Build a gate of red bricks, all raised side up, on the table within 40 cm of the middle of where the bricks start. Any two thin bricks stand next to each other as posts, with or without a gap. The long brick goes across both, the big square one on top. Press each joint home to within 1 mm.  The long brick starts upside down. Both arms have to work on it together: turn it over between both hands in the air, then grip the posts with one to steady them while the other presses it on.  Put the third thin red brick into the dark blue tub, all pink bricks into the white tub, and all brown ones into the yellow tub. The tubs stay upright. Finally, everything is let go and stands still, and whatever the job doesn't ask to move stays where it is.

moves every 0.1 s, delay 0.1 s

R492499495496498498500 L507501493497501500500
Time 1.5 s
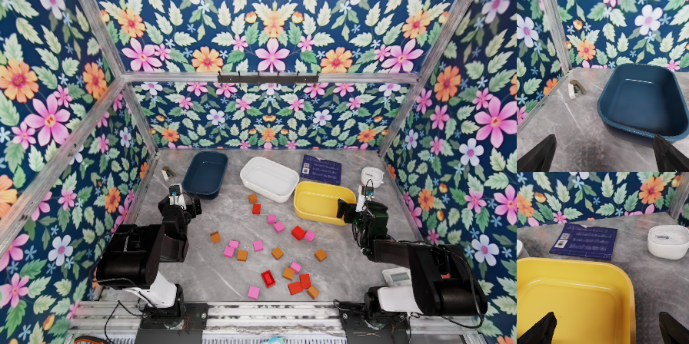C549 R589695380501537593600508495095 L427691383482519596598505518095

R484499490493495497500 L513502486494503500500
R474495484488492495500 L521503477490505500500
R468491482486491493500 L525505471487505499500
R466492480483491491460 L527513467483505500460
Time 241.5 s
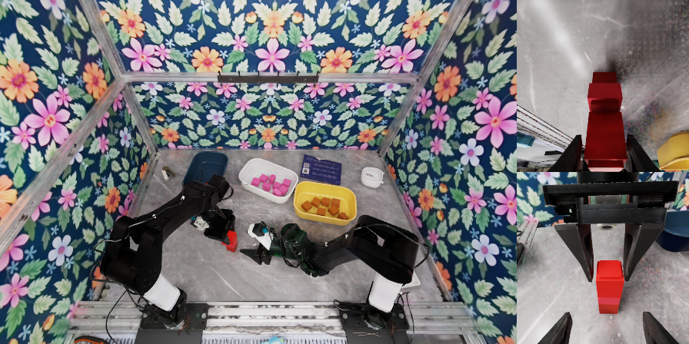C549 R488696339409528529531500595066 L476699344532594490531500595045

L500500500500500500460
L500500500500500500471
L500500500500500500471
L500500500500500500471
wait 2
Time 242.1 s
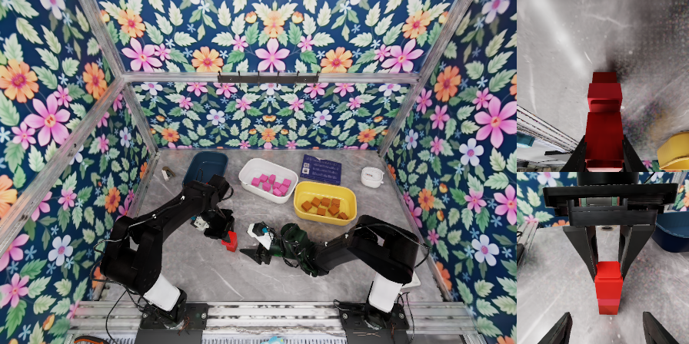C549 R488695339409528529531500595066 L476699344532594490531500595031

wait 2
L499502499499500501490
L497503499
L495505498499496503490
L492508498499493505490
L491508499499500505490
L491509500499509506490
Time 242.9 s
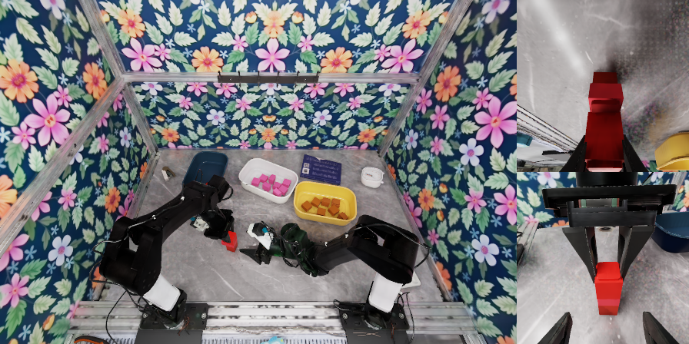C549 R488695339409528529531500595066 L476699344533594490529500596031

L490510497498503506490
L488512493496494507490
L490512493496499506490
L492512494496508506490
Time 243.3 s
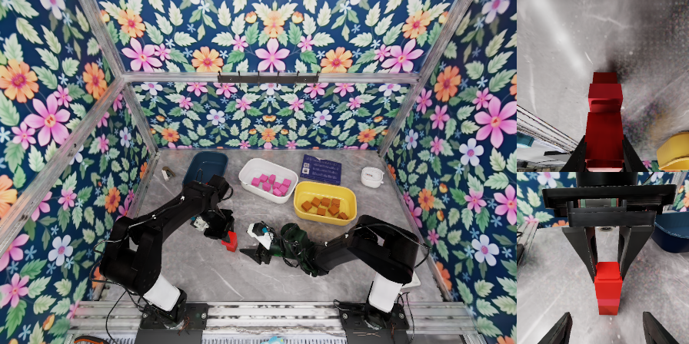C549 R488695339409528529531500595066 L476699344532594490530500595031

L492512497497502506490
L493512499498493506490
L489514502499498507490
L486515504500507509490
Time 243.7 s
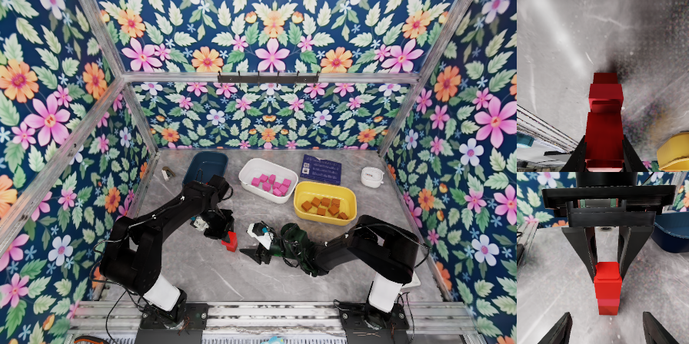C549 R488695339409528529531500595066 L476699344532594490530500595031

L483517497497502511490
L479519490494493513490
L481520486492499512490
L482520483490508511490
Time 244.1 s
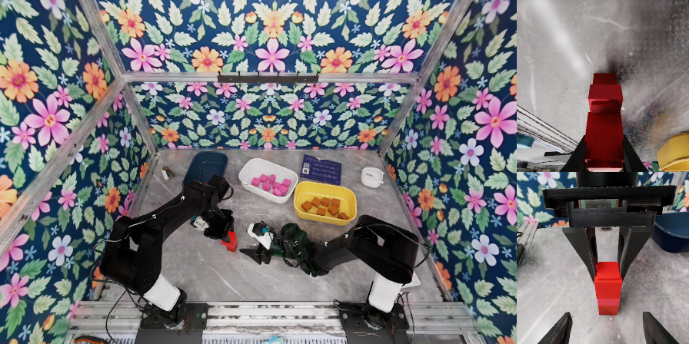C549 R488695339409528529531500595066 L476699344532594490530500595031

L483522485492502511490
L483523488493493511490
L480525490494499512490
L478527491494507514490
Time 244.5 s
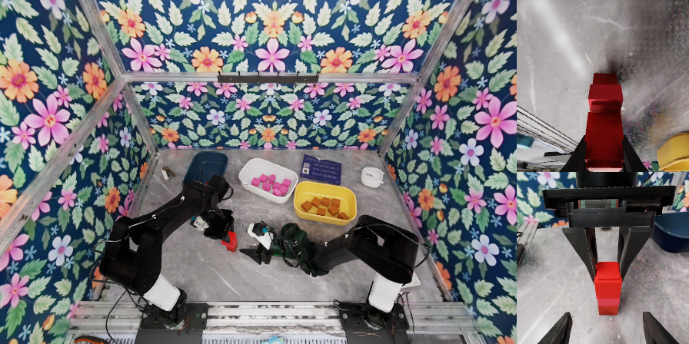C549 R488695339409528529531500595066 L476699344532594490530500595031

L477530487492503515490
L475533483490496516490
L473535483490498517490
L472537483490503518490
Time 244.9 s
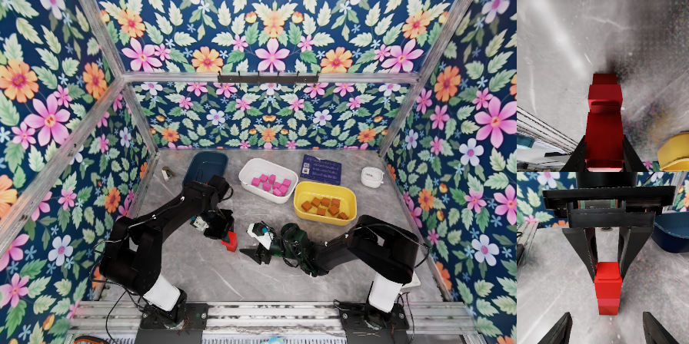C549 R488695339409528529531500595066 L476699344532594490531499595031

L472536483490503518490
L471536482489501518490
L480525487493500513490
L489516492495500508490
